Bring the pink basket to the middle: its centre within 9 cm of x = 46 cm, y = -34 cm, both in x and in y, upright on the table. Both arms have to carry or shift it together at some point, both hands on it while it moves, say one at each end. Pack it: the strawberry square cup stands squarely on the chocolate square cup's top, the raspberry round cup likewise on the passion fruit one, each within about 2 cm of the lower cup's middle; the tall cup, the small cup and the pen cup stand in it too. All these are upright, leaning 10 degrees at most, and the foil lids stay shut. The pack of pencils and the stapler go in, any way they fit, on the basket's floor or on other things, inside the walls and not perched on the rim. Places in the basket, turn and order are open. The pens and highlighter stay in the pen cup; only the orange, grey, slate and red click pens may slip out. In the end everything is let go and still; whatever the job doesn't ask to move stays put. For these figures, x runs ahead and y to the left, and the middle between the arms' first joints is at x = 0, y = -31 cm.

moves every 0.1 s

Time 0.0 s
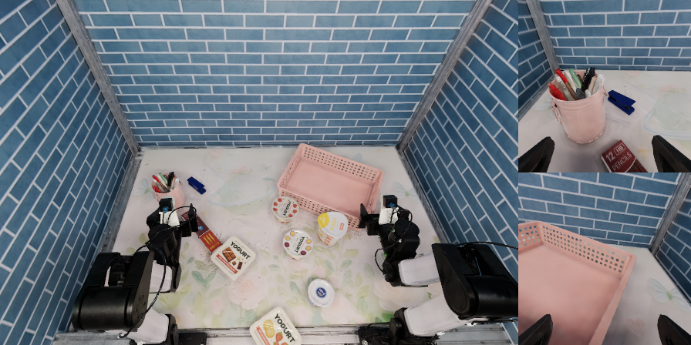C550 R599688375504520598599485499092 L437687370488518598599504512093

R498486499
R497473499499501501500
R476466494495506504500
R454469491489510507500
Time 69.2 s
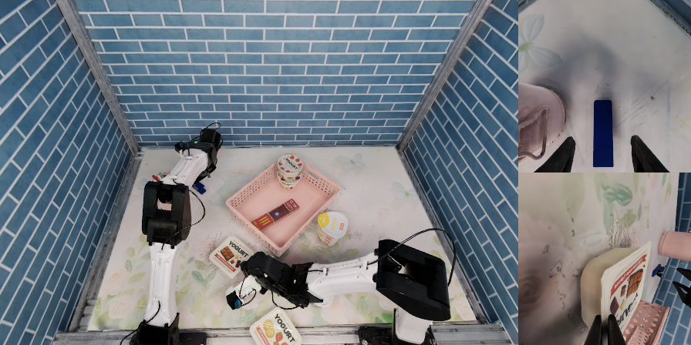C550 R490704329443565550451424542006 L442700412458584535566501575054

R504475498
R505454498500501498495
R506436499
R506415505502506503496
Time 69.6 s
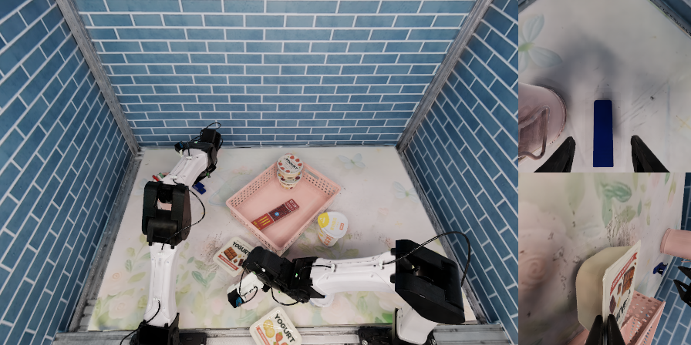C550 R492696328448570548446429544004 L442700412458584535566501575054

R506400510504509506496
R513395517505516506497
R522398522506520505497
R537424533507529503497
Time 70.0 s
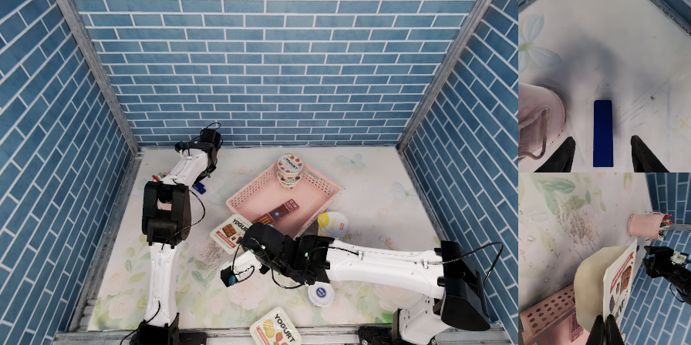C550 R493668333451566557455425548004 L442700412458584535566501575054

R549447543508536501497
R558470551509542501498
R560478556511545502498
R556480557512546503498
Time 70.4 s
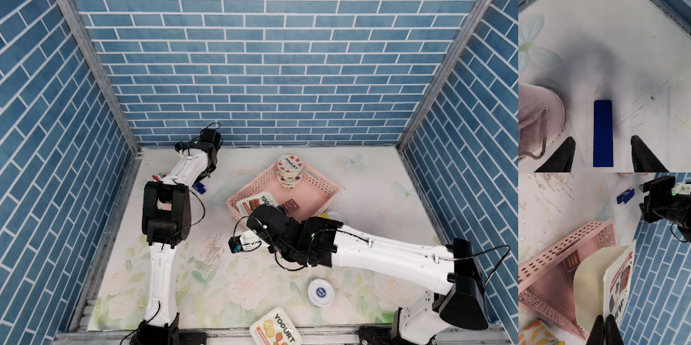C550 R506662345474565572469424557003 L442700412458584535566501575054

R552481556513546504498
R552482555515546505498
R554482554516546505498
R555487552516546504498
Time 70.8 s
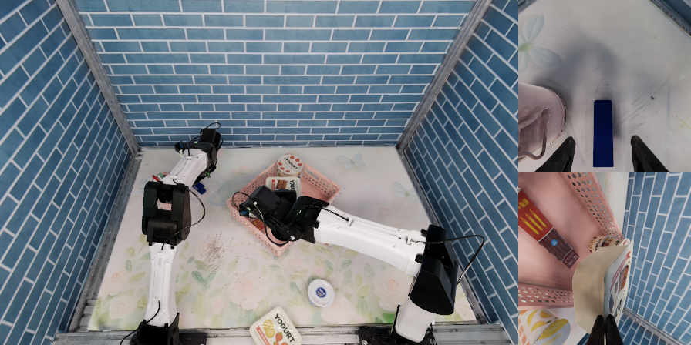C550 R521663365513559580497420560003 L442700412458584535566501575054

R555490551516546503498
R555495548517545502498
R555499545516543500498
R549499535515537499498
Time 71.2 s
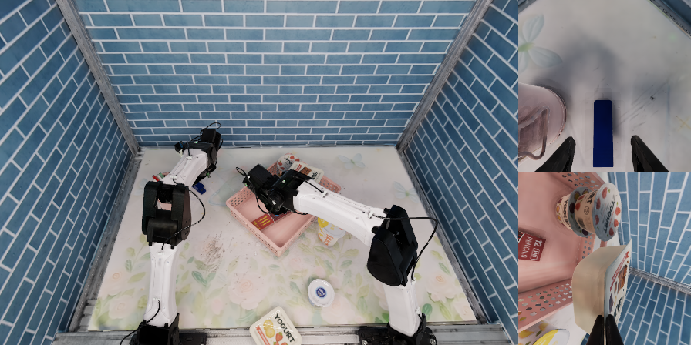C550 R534669382546554571523416549003 L442700412458584535566501575054

R542496527514531498498
R529488512512519497498
R519481503510511496498
R512478497508505495498
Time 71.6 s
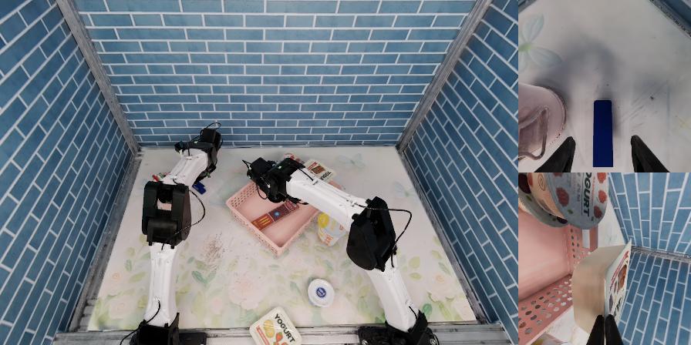C550 R542672388559551563533414539003 L442700412458584535566501575054

R508477499508503496498
R506480501508502496498
R505481502507501495498
R504483502507500496498
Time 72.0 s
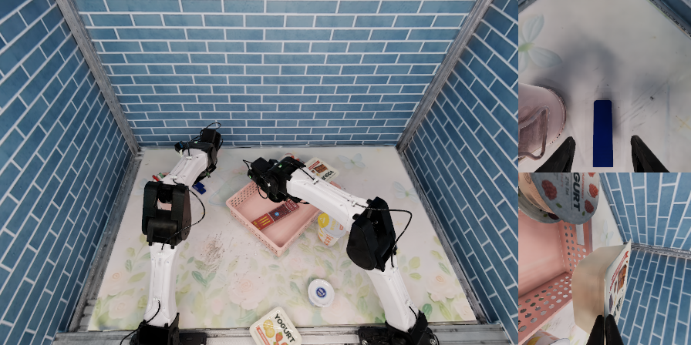C550 R543670388561549563533413536003 L442700412458584535566501575054

R502485502506500497498
R501490501504500498498
R500492500
R500494499
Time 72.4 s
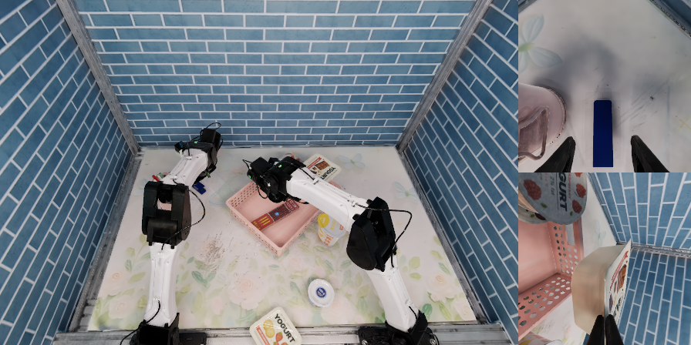C550 R544668388562544564530410533003 L442700412458584535566501575054

R500496499
R500497499
R500497499
R500497499
R500497500
R500497499
R500497500
R500498500
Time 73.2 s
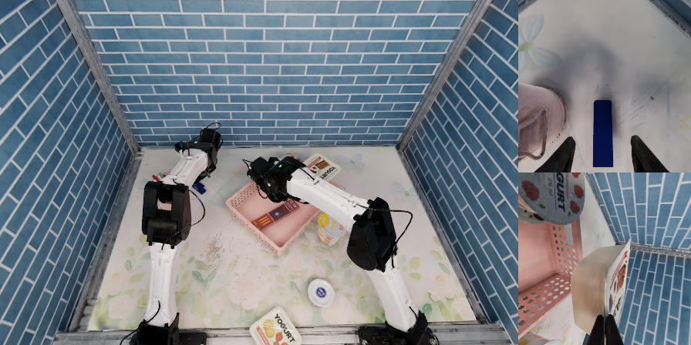C550 R544667388562544565530410532003 L442700412458584535566501575054

hold
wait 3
R501508497
R502515495
R502530495
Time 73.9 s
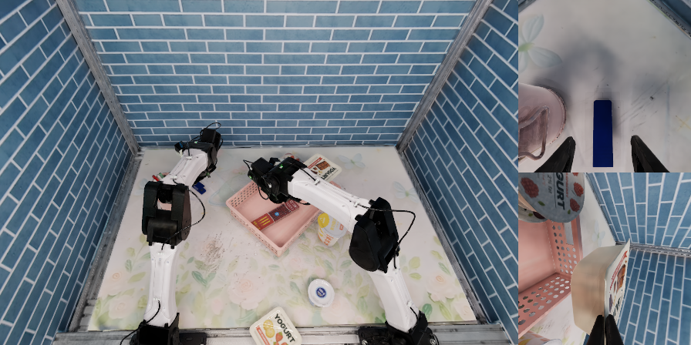C550 R544668387562544565530410532003 L442700412458584535566501575054

R500543497
R498546500
R497548502
R496550503
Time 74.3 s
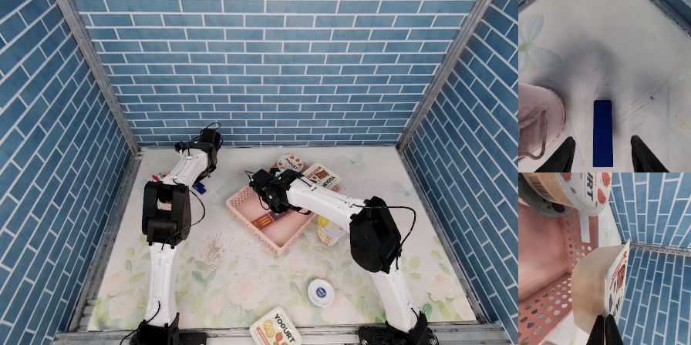C550 R545678386562544565530410532003 L442700412458584535566501575054

R496551503
R497553503
R497554503
R498554502
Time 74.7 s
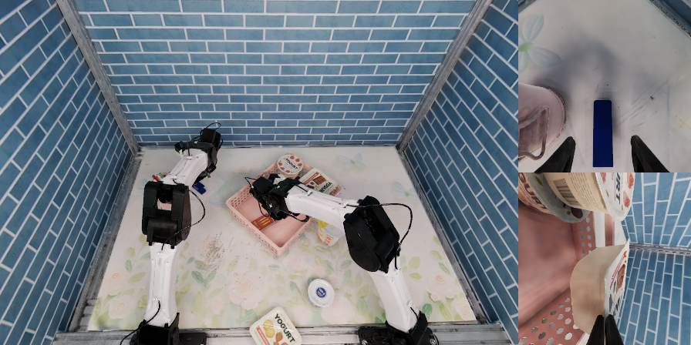C550 R544686387561544566532410530003 L442700412458584535566501575054

R499551501497500498498
R500545500497500498498
R501540499497500498498
R502538498496500498498
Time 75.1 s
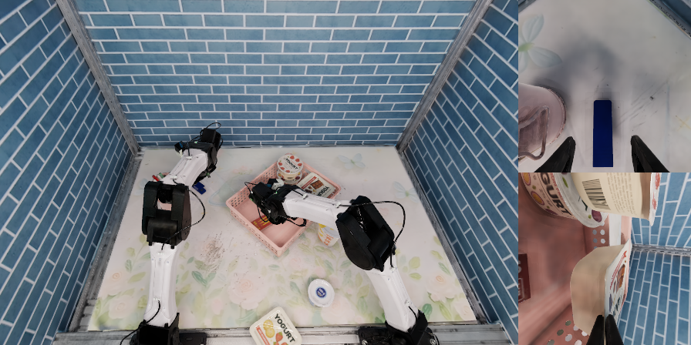C550 R544693387561544566533410529003 L442700412458584535566501575054

R503537498496500497498
R503537497495500497498
R503538497495500496498
R504537497495500496498
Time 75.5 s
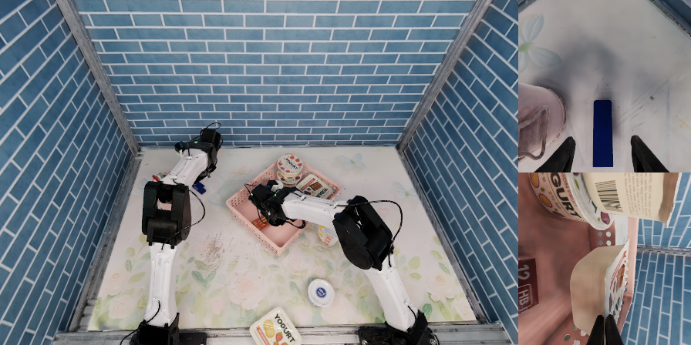C550 R543696388561543567533410528003 L442700412458584535566501575054

R504536496495500496498
R505532496495500496498
R505529496495500496498
R505527496495500496498
